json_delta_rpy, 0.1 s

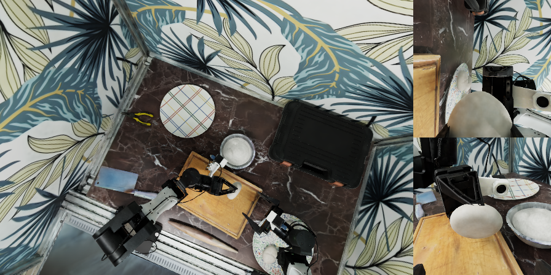R 282 -72 136, 27 96 -12, 96 -28 -9, 90. L 302 20 125, 21 -97 -14, 7 -13 99, 48. Camera 331 141 909, 14 6 -99, 42 -91 0

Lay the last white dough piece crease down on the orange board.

{"right": {"position": {"x": 2.0, "y": 2.9, "z": -1.1}, "rotation": {"roll": 0.6, "pitch": -0.4, "yaw": 0.3}, "grip": 1.00}, "left": {"position": {"x": -3.5, "y": -4.9, "z": 0.8}, "rotation": {"roll": -1.1, "pitch": -0.1, "yaw": -0.2}, "grip": 0.41}}
